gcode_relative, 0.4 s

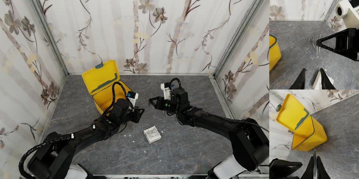R 374 -28 174, 57 71 -41, 30 -65 -70, 7. L 321 35 167, 61 -65 -46, -54 -76 37, 30. Camera -137 79 879, 64 -1 -77, -1 -100 1

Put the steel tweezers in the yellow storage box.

T1 G91 G1 X0.4 Y0.1 Z0.0 A0.2 B-0.1 C-0.1 S0.0
T2 G91 G1 X0.2 Y-0.7 Z0.1 A-0.2 B-0.2 C0.3 S30.2
